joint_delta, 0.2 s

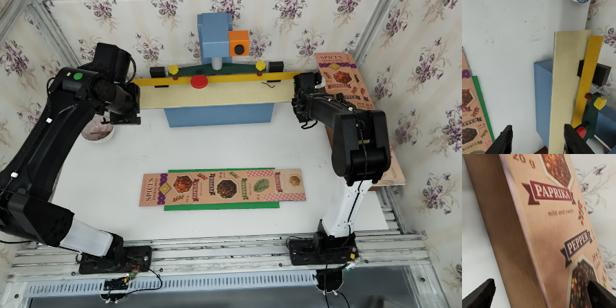R joints 3 112 75 -20 52 -6, 452 -400 132, 40 -75 -52, -30 -65 70, 90. L joints -17 88 94 -68 -7 -105, 348 220 275, 50 -1 -86, 86 0 50, 49. Camera -145 -25 840, 52 -2 -86, -4 -100 0

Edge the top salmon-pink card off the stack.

R504481529451477505501
